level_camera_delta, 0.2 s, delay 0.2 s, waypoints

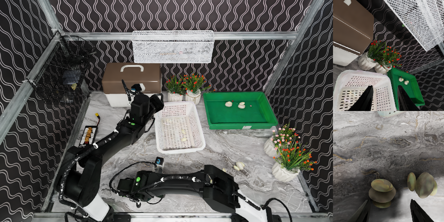R -41 845 280, 18 87 46, 95 -5 -29, 58. L -41 631 593, 36 24 90, 70 -70 -9, 38. Camera 884, 0 78 63, 100 0 0

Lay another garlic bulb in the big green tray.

R494520518502499504501 L500501500500500500501
